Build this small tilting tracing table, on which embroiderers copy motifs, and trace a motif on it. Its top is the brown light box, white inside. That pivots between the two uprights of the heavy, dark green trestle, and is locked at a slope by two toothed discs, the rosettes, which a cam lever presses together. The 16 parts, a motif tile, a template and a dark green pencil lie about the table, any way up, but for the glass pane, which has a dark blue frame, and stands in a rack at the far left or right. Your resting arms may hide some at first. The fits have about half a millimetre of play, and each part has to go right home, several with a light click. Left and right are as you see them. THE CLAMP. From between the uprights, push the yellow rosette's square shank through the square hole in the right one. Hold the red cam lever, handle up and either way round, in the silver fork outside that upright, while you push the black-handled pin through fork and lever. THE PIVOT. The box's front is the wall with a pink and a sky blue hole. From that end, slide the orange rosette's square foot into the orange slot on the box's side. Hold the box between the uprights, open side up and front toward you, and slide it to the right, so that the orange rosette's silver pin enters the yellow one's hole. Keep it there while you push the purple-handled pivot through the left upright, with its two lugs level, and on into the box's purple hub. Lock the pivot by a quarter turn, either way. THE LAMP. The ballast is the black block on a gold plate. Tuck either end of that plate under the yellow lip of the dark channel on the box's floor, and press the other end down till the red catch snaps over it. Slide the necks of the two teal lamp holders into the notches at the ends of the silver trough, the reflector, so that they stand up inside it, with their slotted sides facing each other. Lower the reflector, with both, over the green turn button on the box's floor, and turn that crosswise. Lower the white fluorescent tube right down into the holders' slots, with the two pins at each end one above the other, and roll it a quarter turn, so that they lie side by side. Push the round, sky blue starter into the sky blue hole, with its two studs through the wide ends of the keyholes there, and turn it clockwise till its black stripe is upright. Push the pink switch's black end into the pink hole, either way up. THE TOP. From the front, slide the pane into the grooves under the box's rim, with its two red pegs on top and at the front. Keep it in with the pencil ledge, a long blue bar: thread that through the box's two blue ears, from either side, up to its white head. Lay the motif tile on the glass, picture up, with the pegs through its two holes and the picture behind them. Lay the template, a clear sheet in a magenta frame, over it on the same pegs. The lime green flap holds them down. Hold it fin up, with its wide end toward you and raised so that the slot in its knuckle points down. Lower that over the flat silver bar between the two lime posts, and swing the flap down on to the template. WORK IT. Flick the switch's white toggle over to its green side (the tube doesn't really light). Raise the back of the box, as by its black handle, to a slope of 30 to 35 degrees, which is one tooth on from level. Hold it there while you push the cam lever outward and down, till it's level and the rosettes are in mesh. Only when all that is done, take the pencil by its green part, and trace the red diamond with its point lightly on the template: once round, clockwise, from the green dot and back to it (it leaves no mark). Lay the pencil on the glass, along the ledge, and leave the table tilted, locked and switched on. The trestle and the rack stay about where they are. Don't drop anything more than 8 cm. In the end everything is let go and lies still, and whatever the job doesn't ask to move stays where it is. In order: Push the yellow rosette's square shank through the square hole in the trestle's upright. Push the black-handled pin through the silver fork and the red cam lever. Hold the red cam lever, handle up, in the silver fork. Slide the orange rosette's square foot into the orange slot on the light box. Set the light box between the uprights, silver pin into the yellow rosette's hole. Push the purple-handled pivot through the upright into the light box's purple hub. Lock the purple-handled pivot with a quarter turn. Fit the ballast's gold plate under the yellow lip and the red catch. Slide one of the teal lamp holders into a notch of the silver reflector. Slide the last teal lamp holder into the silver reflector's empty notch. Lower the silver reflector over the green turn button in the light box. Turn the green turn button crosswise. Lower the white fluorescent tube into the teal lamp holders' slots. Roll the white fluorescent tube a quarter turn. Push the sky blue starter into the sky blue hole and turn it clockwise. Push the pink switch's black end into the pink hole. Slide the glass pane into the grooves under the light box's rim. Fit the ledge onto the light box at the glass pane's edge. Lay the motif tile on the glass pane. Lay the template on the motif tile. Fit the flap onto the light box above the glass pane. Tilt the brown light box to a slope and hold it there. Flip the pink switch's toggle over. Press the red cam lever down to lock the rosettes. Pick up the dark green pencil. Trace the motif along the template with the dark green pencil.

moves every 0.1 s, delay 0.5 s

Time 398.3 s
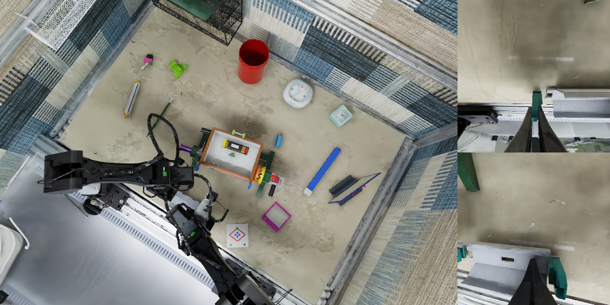C580 R473798248501594534586517453000 L441791265486596476588500452008

R500502498
R500502498
R500502498
R500502498
R500502498
R500502498
R500502498
R500502498
R500502498 L502500498501499500493
R500502498 L505500497
R500502498 L507500496
R500502498 L509500497
R500502498 L510499498
R500502498 L511497499
R500502498 L510497500
R500502498 L509498500
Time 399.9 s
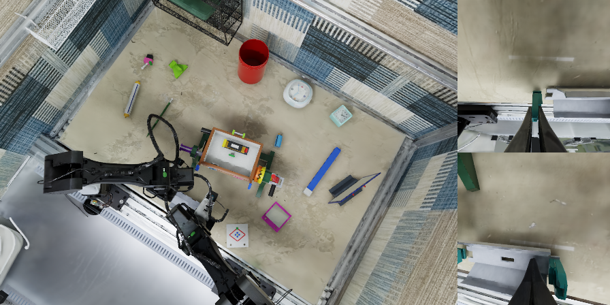C580 R473798248501594534587517453000 L441791264485596476588501452008

R500502498 L509498500
R500502498 L509499500
R500502498 L507499501
R500502498 L504500501
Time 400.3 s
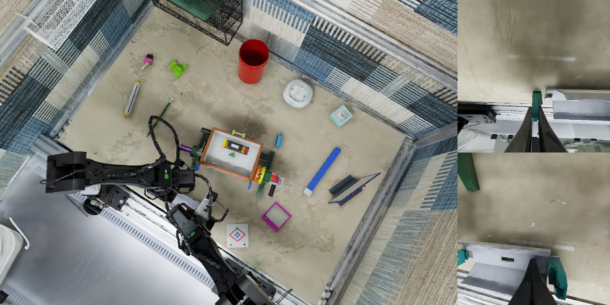C580 R473798248501594534587517453000 L441792263485596476588502452008

R500502498 L502500501
R500502498 L502501501
R500502498 L502501501
R500502498 L502502501
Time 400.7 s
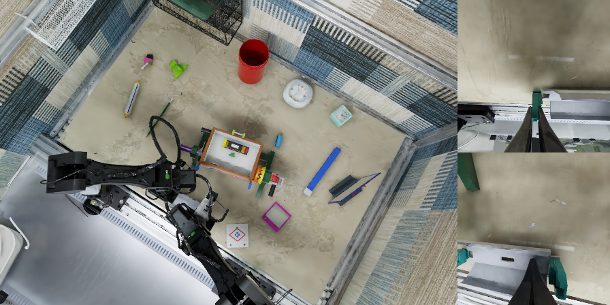C580 R473798248501594534587517453000 L443792263486596476588502453008

R500502498 L502502501
R500502498 L501502501
R500502498 L502501500
R500502498 L503500500
R500502498 L503500499
R500502498 L504499499
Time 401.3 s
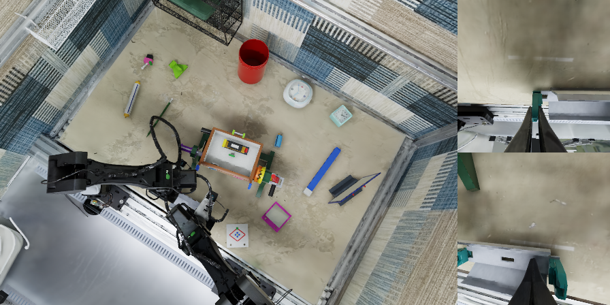C580 R473798248501594534587517453000 L443792263486596476588501453008

R500502498 L504499499
R500502498 L503499500
R500502498 L502499500
R500502498
R500502498
R500502498
